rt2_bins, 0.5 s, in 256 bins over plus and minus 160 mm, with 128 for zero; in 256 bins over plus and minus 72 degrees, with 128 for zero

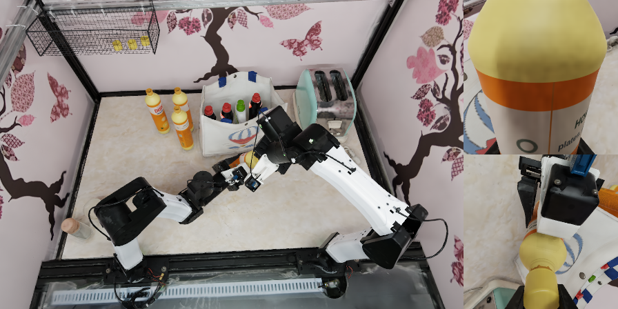R 254 -101 265, 40 28 -87, 50 73 46, 27. L 299 -51 149, 66 -74 -7, -66 -54 -51, 46. Camera -136 -8 962, 50 -1 -87, -4 -100 -2

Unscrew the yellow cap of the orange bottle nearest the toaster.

0 119 120 151 129 129 128 255 128 128 128 129 127 128 250
